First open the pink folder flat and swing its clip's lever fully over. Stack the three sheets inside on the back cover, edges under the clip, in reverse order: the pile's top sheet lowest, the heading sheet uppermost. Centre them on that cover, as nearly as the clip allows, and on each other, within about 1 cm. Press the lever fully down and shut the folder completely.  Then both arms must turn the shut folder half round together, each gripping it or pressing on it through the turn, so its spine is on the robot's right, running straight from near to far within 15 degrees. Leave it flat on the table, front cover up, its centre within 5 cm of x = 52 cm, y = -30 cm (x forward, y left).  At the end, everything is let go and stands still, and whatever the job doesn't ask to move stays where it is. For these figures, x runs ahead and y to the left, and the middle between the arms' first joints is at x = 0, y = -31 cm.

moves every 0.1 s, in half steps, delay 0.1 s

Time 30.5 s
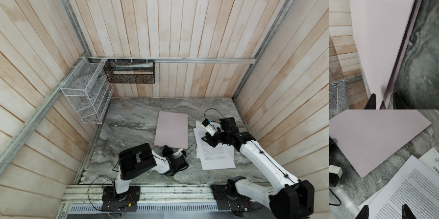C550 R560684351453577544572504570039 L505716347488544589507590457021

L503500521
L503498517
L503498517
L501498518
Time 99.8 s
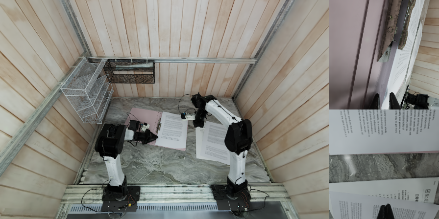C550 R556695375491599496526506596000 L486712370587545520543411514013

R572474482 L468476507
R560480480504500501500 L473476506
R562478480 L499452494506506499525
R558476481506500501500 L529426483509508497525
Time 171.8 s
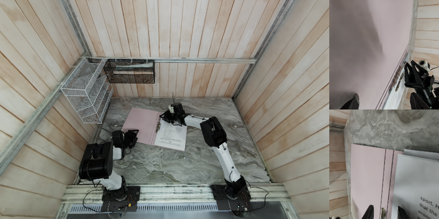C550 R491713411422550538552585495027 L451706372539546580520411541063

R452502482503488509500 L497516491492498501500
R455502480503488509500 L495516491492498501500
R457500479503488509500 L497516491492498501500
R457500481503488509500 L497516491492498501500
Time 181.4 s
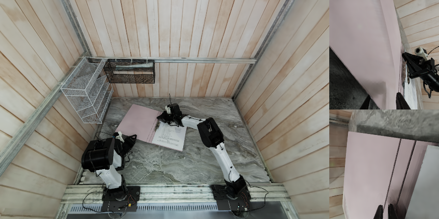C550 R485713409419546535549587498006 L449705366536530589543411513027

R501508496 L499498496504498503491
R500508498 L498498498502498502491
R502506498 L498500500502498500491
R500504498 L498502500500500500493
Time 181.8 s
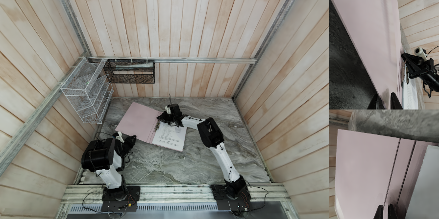C550 R485714409419546535549587499006 L449704365534529589545411512014

R500506498 L500502500500500500494
R500504498 L500504498498500500495
L498508498496498499495
L497516495492498499495
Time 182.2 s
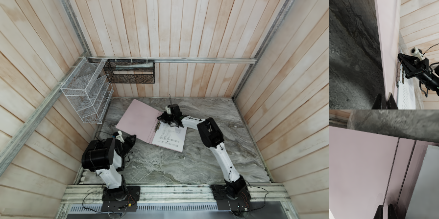C550 R486715409420547536550587499006 L449702366536526590545411507007

R496496497 L495518495490496498495
R496496497 L495520495490496500495
R496496497 L497520495490498500506
R496496497 L497518495490498500500
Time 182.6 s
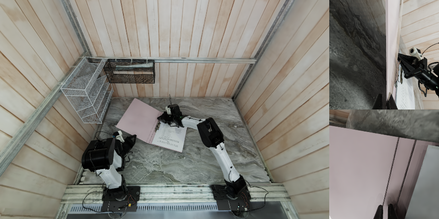C550 R486715409420548536550586499006 L450702366536525590545411507006

R494494497 L497518495490498500500
R494494499 L497516495492498501500
R496494499 L496514497494498499500
R496494501 L496512497
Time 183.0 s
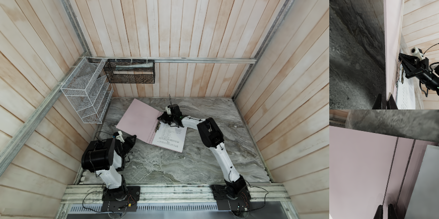C550 R486715409420548536551586498006 L449703365536527589545411509007

R496492501 L498510498
R496492501 L498508500
R496492501 L498506500
R496492501 L498504500
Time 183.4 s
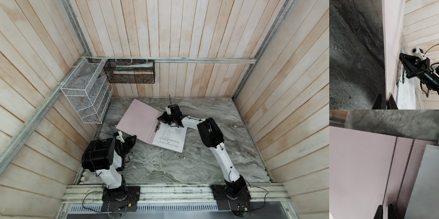C550 R486716409420548536551586498006 L449704365536528589545411510007

R496492501 L498504500
R495490503
R495490503
R495490503
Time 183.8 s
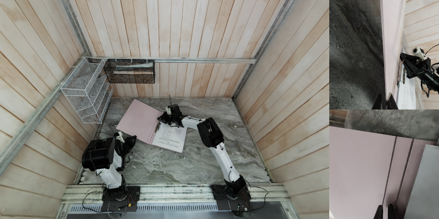C550 R486716409420548535551586498006 L449704365536529589544411511007

R495490503
R495490503
R495490503501498504514
R495490503502498502506
L500496500
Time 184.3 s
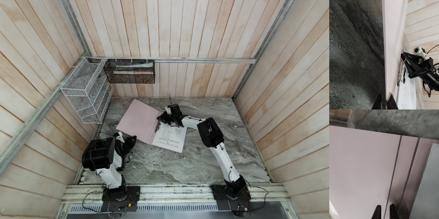C550 R484712409417545534547588499013 L449705365536530589545411512008

R514530500500506490500 L500492500
R519544497496508485500 L500492502
R519542497496508487500 L502492500
R517542495494506487500 L500492500
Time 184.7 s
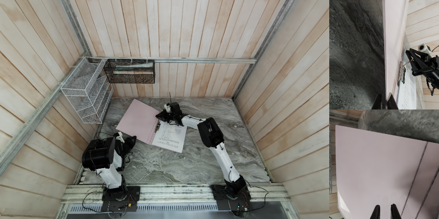C550 R483709410415541534544590502012 L449705365535530589545411512008

R513536496491506490500 L500492500
R506520501490504496500 L500492500
R498504502485504504515 L502492500
R489494502480506509515 L502492500
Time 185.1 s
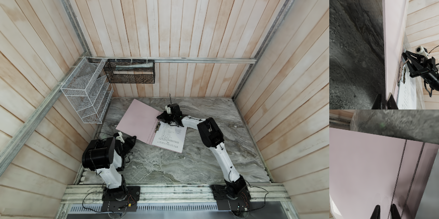C550 R485713410418545535548588498015 L449705365535530589545411512008

R483484503478506512521 L502494502
R477478504477506516514 L502494502
R474478498477504514517 L502494502
R471482491475502514510 L502494502
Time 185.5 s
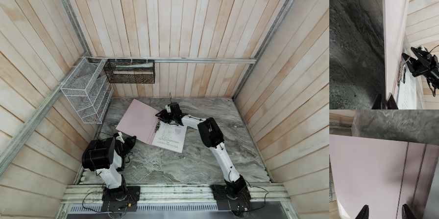C550 R484710411418544536544589490042 L449705365535530589545411512008

R471486481480500511516 L502494502
R468484474485498508511 L502494502
R467482468489496506514 L502494502
R469474466493496505508 L502494502
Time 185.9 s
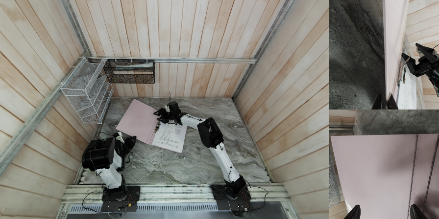C550 R481708409417544534541590483061 L449705365535530589545411512008

R475470467495498505505 L502494502
R481466468497498506500 L502494502
R478466464497496506500 L502494502
R473466467497494508500 L502494502
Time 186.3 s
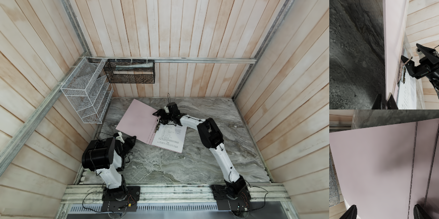C550 R481708407418546535541589481067 L449705365535530589545411512008

R470466462497494508500 L502494502
R467466458497492508500 L502494502
R465466454497492508500 L502494502
R463466453496490510500 L502494502
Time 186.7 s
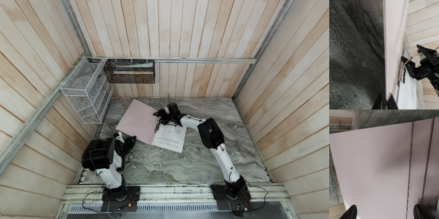C550 R482708407419546537542589481067 L449705365535530589545411512008

R461468453496488510500 L502494502
R463468457496488510500 L502496502
R472468471496490510500 L502496502
R483464483498494510500
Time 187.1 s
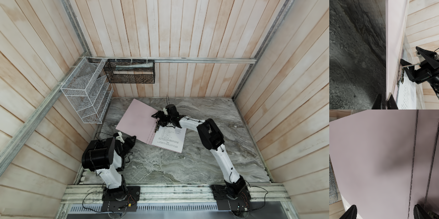C550 R478708403418547534542588480068 L449705365535530589545411512008

R486464487498494510500
R488466490501496508500
R489470492501496506500
R491480494
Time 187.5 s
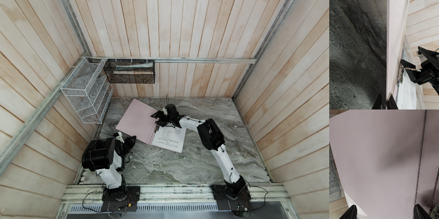C550 R477706401417545532540589480068 L449705365535529589545411512007

R496492499
hold
R503502507
R503502507
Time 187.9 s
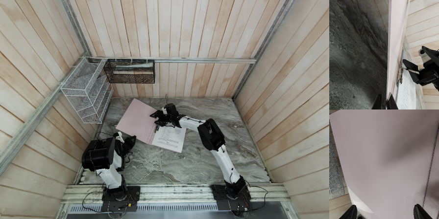C550 R476704400416544531539590480068 L449704365535529589545411511007

R503502507
R503502507
R503502507
R503502507
R501502506
R501502506
R501502506
R495502495502506500500
R489502484502508500500
R485506471500512500500
R483508457498512500500
R484502453500514502500
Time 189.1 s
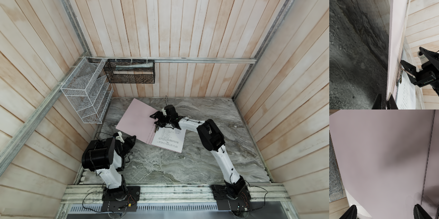C550 R475706399417544535539590479068 L449704365535529589545411511007

R487498457502514502500
R493498466502516502500
R498500475502518502500
R501498484502514502500
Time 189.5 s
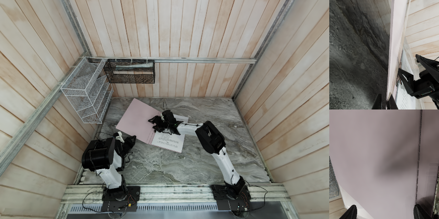C550 R473708391419545538539589477068 L449704365535529589545411511007

R502500486502514502500
R502502486502512502500
R503506482500512502500
R501512482498510500500
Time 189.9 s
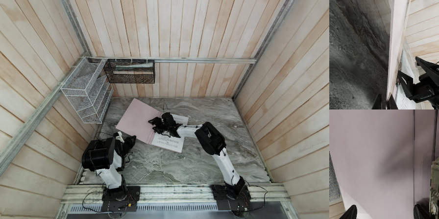C550 R473708390421543544536590477068 L449704365535529589545411511007

R503516482498510500500
R505518483496508499500
R507520483496506497500
R507522485494502497500
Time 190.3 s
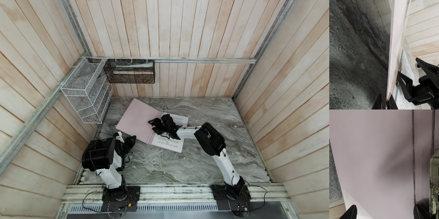C550 R473708390422541547534591477068 L449704365535529589545411511007

R507522485495502495500
R507522485493502495500
R507522485493502495500
R507522485493502495500
R507522485495500495500
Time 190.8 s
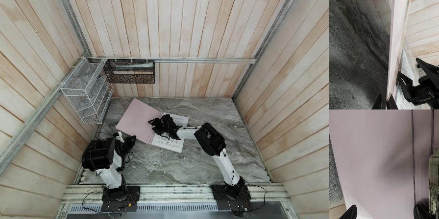C550 R473708390422540548533591477068 L449704365535529589545411511007

R507522485495500495500
R504522487493500495500
R504522488493500495500
R504522490493500495500
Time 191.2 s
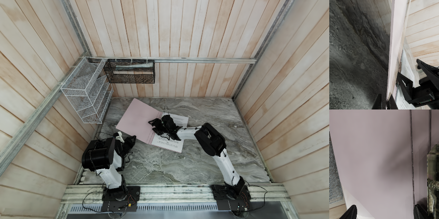C550 R473708389422540549533592477068 L449704365535529589545411511007

R504522490495498495500
R503522492495498495500
R503520492495498495500
R503520492495498495500
R503520492495498495500
R503520492495498495500
R503520492495498495500
R503520492495500495500
R503520494495500495500
R503518494495500495500
R503518494495500495500
R503518494497500495500
R503518494
